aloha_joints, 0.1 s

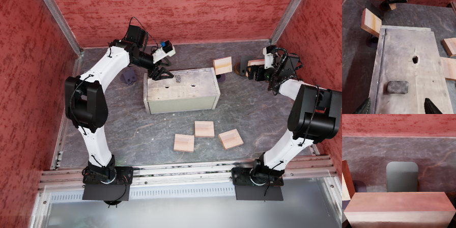R joints -13 102 58 9 -23 -9, 480 -357 125, 82 19 -54, 18 -98 -7, 86. L joints -16 110 95 -47 50 51, 396 54 208, 8 -82 -56, -99 -13 5, 61. Camera -138 35 845, 46 2 -89, 1 -100 -1
[-0.277, 1.921, 1.663, -0.812, 0.876, 0.890, 0.64, -0.233, 1.784, 1.010, 0.161, -0.408, -0.165, 0.90]

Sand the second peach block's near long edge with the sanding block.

[-0.275, 1.902, 1.679, -0.784, 0.935, 0.904, 0.65, -0.227, 1.830, 1.021, 0.210, -0.400, -0.153, 0.48]
